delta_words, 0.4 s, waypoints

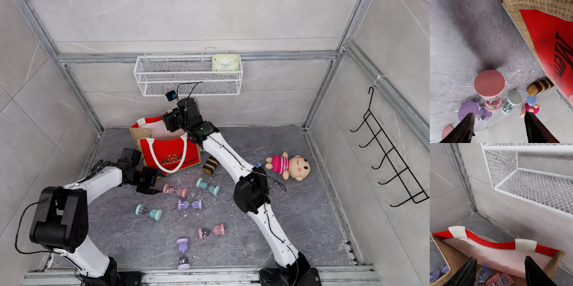R -193 617 665, -65 31 69, 74 7 66, 54. L -232 820 456, 54 80 24, 21 -41 89, 55. Camera 897, 0 77 64, 100 1 0

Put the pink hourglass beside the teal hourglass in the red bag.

R right 1 up 55 near 33 tipnear 1 cw 2 tipleft 3 open 1 L right 10 down 37 away 4 tipnear 2 ccw 1 open 1
